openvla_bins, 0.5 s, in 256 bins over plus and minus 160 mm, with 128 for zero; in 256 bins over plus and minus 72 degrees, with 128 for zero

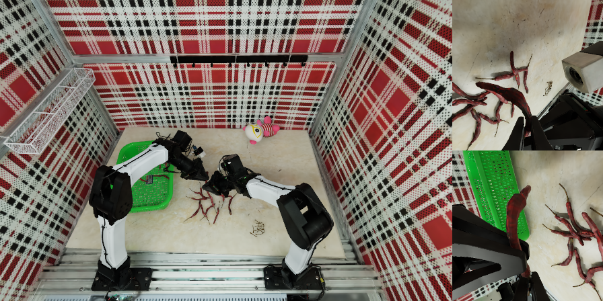R -85 153 864, -81 24 53, 54 66 52, 3. L -88 117 884, 69 55 46, 70 -37 -62, 6. Camera 878, 0 -64 -77

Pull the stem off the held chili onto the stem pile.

168 137 108 128 129 122 5 111 127 124 128 123 131 8
